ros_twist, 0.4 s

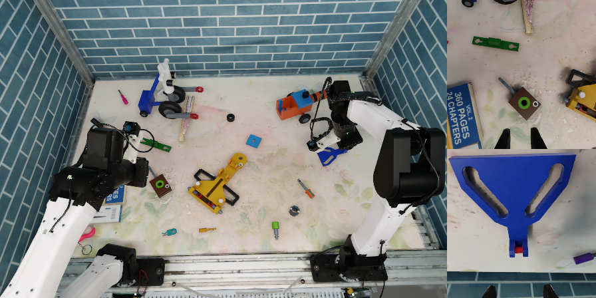R 369 -369 72, 10 -42 -90, 98 20 2, 40. L 239 251 188, 57 -14 -81, -20 -98 2, 19. Camera -100 31 833, 51 0 -86, -2 -100 -1

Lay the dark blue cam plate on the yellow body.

right_twist: {linear: {x: -0.001, y: -0.001, z: 0.000}, angular: {x: -0.01, y: 0.01, z: 0.00}}
right_gripper: {position: 0.040}
left_twist: {linear: {x: 0.000, y: 0.001, z: 0.001}, angular: {x: 0.00, y: 0.00, z: -0.01}}
left_gripper: {position: 0.019}
